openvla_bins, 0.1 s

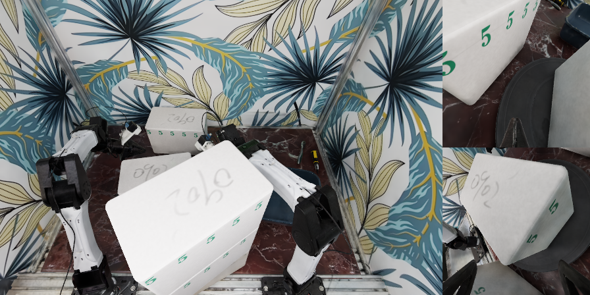R -77 95 783, -76 39 53, 54 -9 84, 94. L -328 12 949, 77 15 61, 46 53 -71, 0. Camera 877, 2 -63 -78

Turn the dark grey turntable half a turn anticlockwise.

129 128 128 128 128 128 255 136 133 134 128 130 135 0
